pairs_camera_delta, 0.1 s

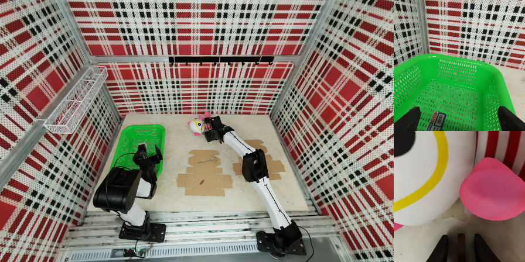R 77 32 1092, -31 10 95, 88 -35 33, 27. L -267 99 867, -29 -67 69, 95 -27 14, 87. Camera 855, 2 -66 -75

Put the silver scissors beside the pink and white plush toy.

R: position x=+0 y=-3 z=-3 rotation rx=+0.0 ry=+0.0 rz=+0.0 grip=+1 | L: position x=+0 y=+0 z=+0
